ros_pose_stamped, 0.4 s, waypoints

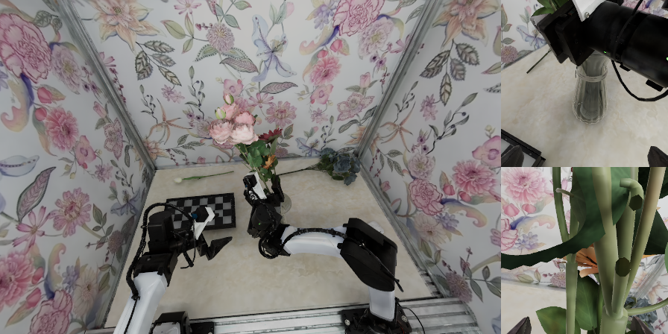R 386 0 275, 96 -28 9, -29 -87 40, 76. L 250 161 221, 44 -86 -27, -89 -46 1, 95. Camera -78 71 832, 69 -2 -72, -7 -100 -3
right_pose: {position: {x: 0.3860, y: -0.0003, z: 0.2746}, orientation: {x: 0.672, y: 0.046, z: 0.694, w: 0.253}}
right_gripper: {position: 0.0756}
left_pose: {position: {x: 0.2498, y: 0.1614, z: 0.2213}, orientation: {x: 0.684, y: -0.410, z: 0.513, w: 0.318}}
left_gripper: {position: 0.0946}

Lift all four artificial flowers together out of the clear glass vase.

right_pose: {position: {x: 0.3315, y: 0.0047, z: 0.2988}, orientation: {x: 0.682, y: 0.070, z: 0.720, w: 0.109}}
right_gripper: {position: 0.0704}
